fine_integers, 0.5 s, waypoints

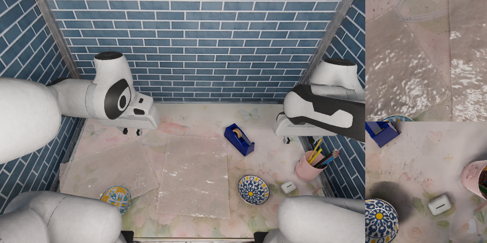R 283 -350 281, -14 -1 -99, 0 -100 1, 72. L 310 218 286, -8 -4 -100, -13 -99 5, 39. Camera -142 41 863, 65 0 -76, 1 -100 0
28333,-35048,28070,31207,34,-2158,7174,31022,21751,28602,30863,-2090,-1170,3862

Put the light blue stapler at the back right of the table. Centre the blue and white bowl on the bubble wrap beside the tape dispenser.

16109,-45039,17301,30045,308,-8314,7181,28379,4052,21506,29011,-5898,-2648,3955
